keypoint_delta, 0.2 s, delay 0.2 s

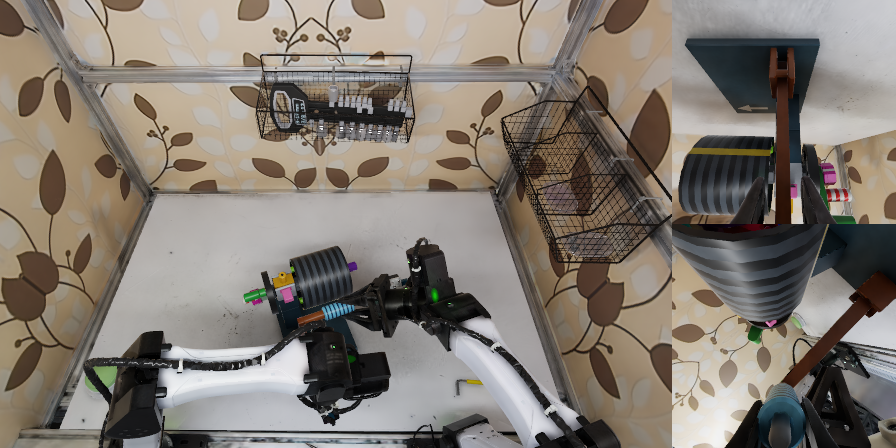R 8 675 336, -91 40 15, 23 75 -62, 26. L -69 734 280, -23 76 61, -94 -1 -34, 23. Camera 901, -1 78 63, 100 2 0

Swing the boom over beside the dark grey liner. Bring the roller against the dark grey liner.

R500500500506520483494480516 L499500500497500497506499500
